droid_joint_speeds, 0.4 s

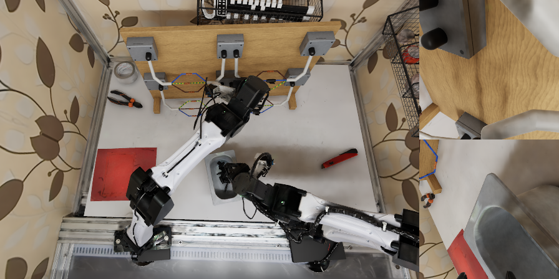R joints 64 74 43 -14 22 109, 207 -15 139, 61 43 -67, -54 -39 -74, 27. L joints -48 120 113 -28 -24 -114, 456 -82 259, 82 -27 -51, 52 -3 85, 10. Camera 66 55 886, 32 -1 -95, -6 -100 -1

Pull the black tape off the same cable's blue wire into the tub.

[-0.72, -0.38, 0.13, -0.25, -0.39, -0.25, 0.71, 0.00, 0.00, 0.00, 0.00, 0.00, 0.00, 1.00]
